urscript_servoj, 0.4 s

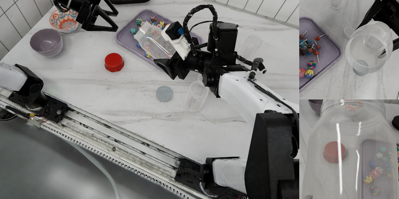R joints 27 77 38 7 -45 -32, 257 -39 174, 20 90 -38, 98 -16 13, 72. L joints -14 66 56 -40 45 17, 251 118 242, 27 -80 -54, -81 -49 33, 93. Camera -134 -173 681, 41 19 -89, 42 -91 0
servoj([0.4705, 1.3432, 0.6619, 0.1162, -0.7907, -0.5652]) # right
rq_move(57) # right
servoj([-0.2491, 1.1464, 0.9805, -0.6933, 0.7821, 0.2918]) # left
rq_move(1) # left

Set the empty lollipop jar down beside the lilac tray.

servoj([0.4719, 1.3158, 0.6546, 0.2916, -0.8562, -0.4846]) # right
rq_move(87) # right
servoj([-0.1964, 1.2248, 1.0386, -0.5872, 1.1034, 0.5529]) # left
rq_move(0) # left
